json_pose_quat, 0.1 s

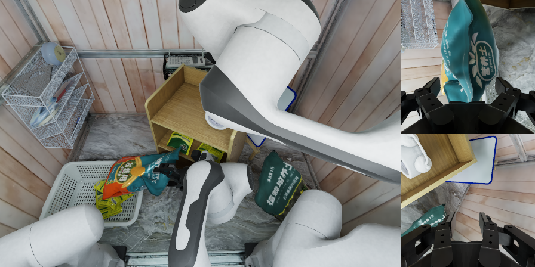R 308 -216 543, 37 -50 -78, 42 -66 62, 36. L 246 79 192, 27 83 -48, -14 -46 -87, 82. Camera -120 -48 890, 63 -2 -78, -2 -100 0
{"right": {"position": [0.308, -0.216, 0.543], "rotation": [0.311, 0.904, 0.273, 0.110], "gripper": 0.036}, "left": {"position": [0.246, 0.079, 0.192], "rotation": [0.501, -0.852, 0.130, -0.080], "gripper": 0.082}}

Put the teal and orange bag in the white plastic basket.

{"right": {"position": [0.309, -0.216, 0.543]}, "left": {"position": [0.248, 0.081, 0.191], "rotation": [0.501, -0.852, 0.130, -0.079], "gripper": 0.041}}
